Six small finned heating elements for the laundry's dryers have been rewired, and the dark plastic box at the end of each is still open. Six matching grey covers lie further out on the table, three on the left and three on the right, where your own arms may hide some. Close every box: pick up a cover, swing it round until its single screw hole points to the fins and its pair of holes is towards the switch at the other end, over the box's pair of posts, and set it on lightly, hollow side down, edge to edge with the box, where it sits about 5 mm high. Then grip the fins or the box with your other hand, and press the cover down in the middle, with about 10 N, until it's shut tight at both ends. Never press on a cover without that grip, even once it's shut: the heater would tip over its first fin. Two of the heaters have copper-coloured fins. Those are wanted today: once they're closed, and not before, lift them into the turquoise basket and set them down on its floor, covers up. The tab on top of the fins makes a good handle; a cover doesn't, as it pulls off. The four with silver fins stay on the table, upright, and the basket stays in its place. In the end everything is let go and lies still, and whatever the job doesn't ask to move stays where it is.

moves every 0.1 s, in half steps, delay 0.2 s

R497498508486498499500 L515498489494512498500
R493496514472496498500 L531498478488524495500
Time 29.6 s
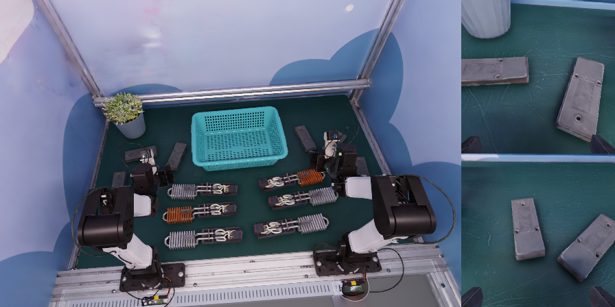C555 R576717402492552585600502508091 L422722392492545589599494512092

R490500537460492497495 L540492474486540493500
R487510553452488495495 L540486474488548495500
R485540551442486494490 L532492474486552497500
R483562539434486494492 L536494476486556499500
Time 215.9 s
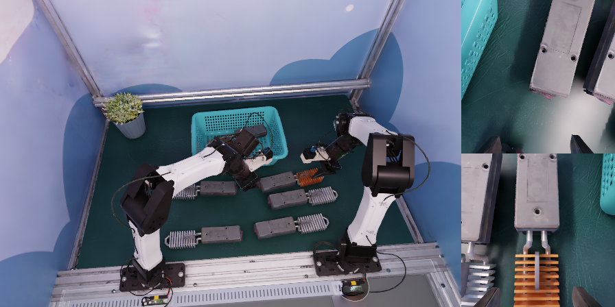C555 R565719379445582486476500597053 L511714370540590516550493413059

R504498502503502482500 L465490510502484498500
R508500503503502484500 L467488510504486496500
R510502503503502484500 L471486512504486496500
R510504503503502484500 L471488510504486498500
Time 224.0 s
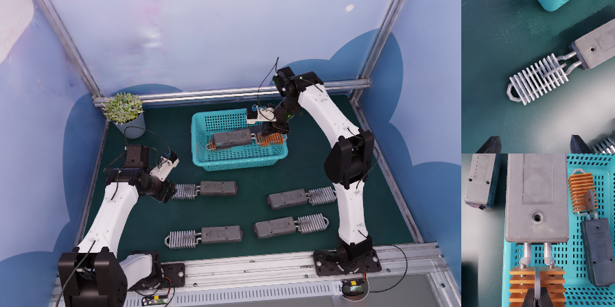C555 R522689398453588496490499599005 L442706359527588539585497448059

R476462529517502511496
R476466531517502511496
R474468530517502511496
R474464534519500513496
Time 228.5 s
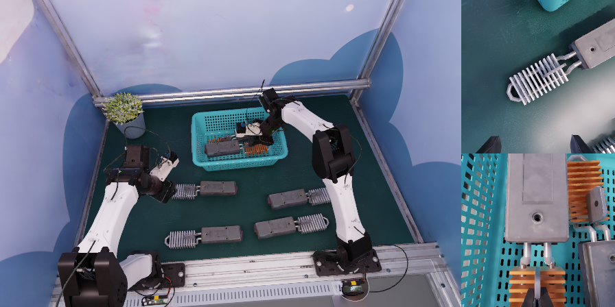C555 R512719408448585497486495599005 L442706359527588539585497448059

R513564485484498493496
R511560485486498493496
R511554485486498493496
R511552485486498493496
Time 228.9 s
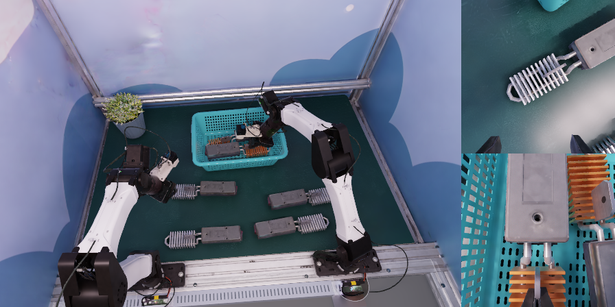C555 R512721408448585496486496599005 L442706359527588539585497448059

R513552485486498493496
R513552485486498493496
R511546485488498495496
R511532487490498495496
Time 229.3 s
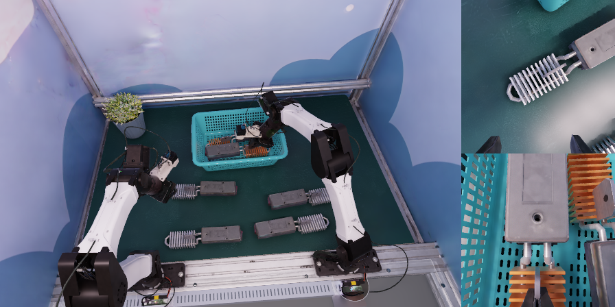C555 R512723408449586495485497599005 L442706359527588539585497448059

R507516488494498496496
R507518488494498496496
R507516490496498496496
R506516492496500496496
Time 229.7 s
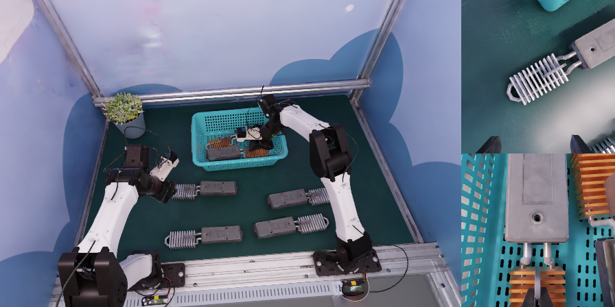C555 R513725408449586493485499599005 L442706359527588539585497448059

R506516492496500496496
R506516492496500496496
R506514492496500496496
R506514494496500496496
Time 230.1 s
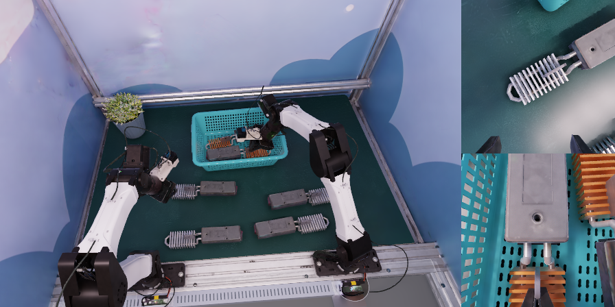C555 R513725407449585493484499599005 L442706359527588539586497448059

R506514494496500496522
R506514492496500496522
R506512494496500496517
hold
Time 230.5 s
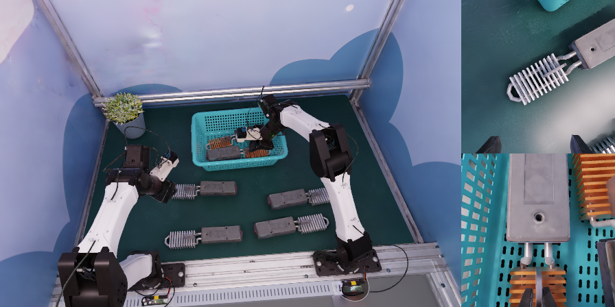C555 R513726407449585492484500599017 L442706359527588539586497448059

R500494506
R500494506
R502476500498502496500
R506458492496502496500
R509428491496502496500
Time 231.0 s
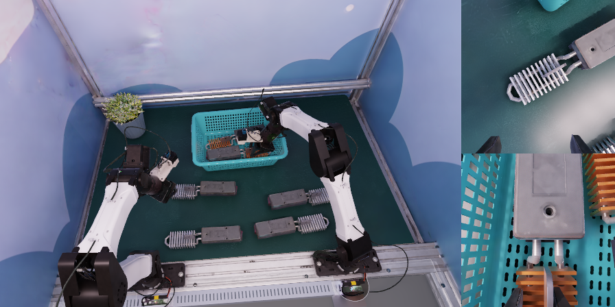C555 R514728406450586490484502599025 L442706359527588539586497448059

R509408489
R507382490
R507366490504502502500
R506362492508502503500
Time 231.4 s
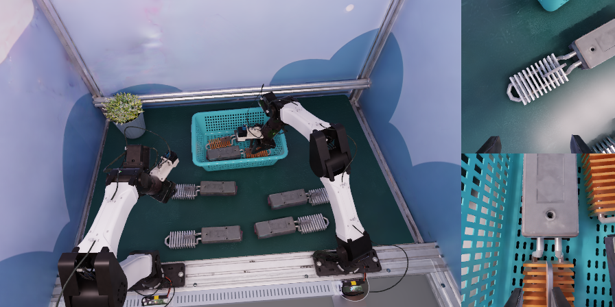C555 R514721405452587487484505599025 L442706359527588539586497448059

R507370490508500503500
R507400488506502502500
R507436490
R509476487
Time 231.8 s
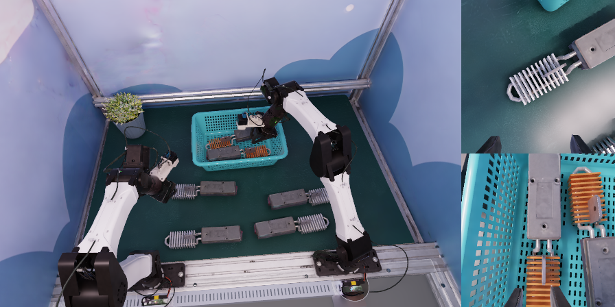C555 R514704406451586490484502599025 L442706359527588539586497448059

R504478492
R502478498
R502478500
R502478502506502502500
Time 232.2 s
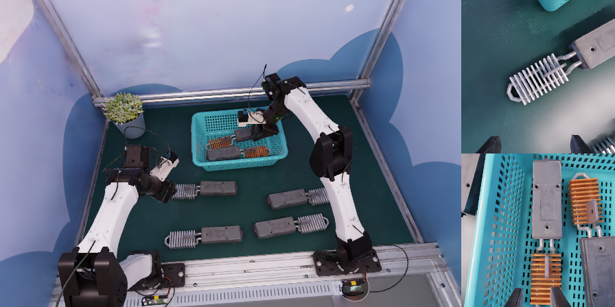C555 R515701404451587489484504599025 L442706359527588539586497448059

R502478502506502502500
R500478502506502502500
R500482502
R500492504
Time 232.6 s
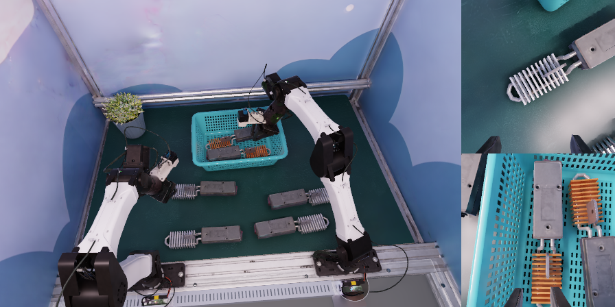C555 R515700404451586489484503599025 L442706359527588539586497448059

hold
R500506504
R500506502
R500504502
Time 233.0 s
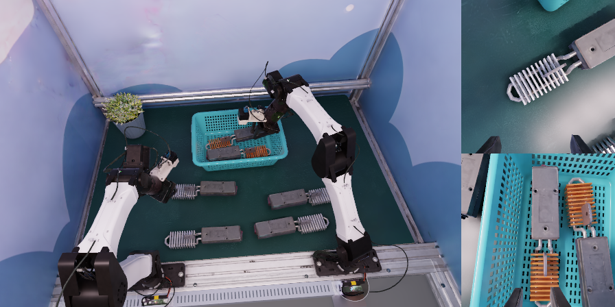C555 R515698404450586491484501599025 L442706359527588539586497448059

R502504500
hold
hold
hold
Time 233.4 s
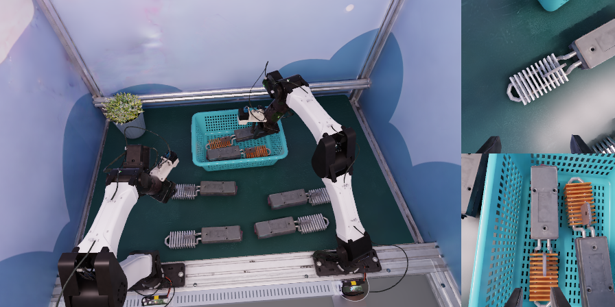C555 R515698404450586492485501599025 L442706359527588539586497448059

hold
hold
hold
hold
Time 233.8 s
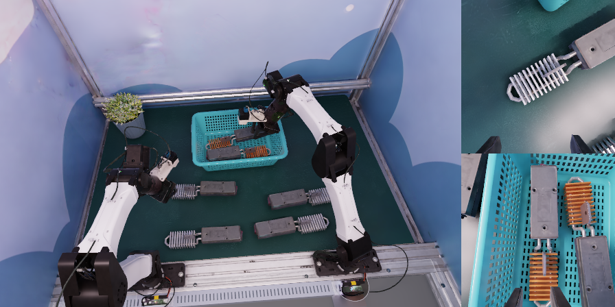C555 R515698404450586492485501599025 L442706359527588539586497448059

hold
hold
hold
hold
